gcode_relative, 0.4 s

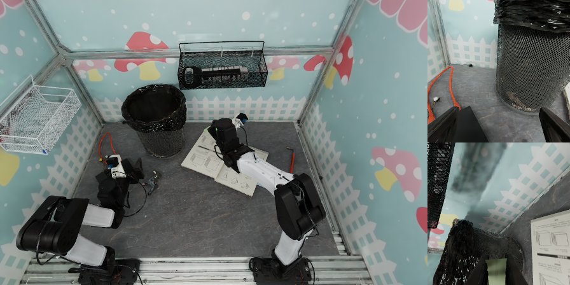R 488 -80 253, 93 20 -30, -15 -54 -83, 17. L 374 290 143, 100 2 -7, 3 -99 10, 93. Camera -115 -62 882, 63 -1 -78, -1 -100 0

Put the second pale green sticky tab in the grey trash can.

T1 G91 G1 X10.7 Y27.1 Z38.1 A-9.4 B-12.8 C6.1 S12.1
T2 G91 G1 X0.0 Y0.0 Z0.0 A0.0 B0.0 C0.0 S93.5
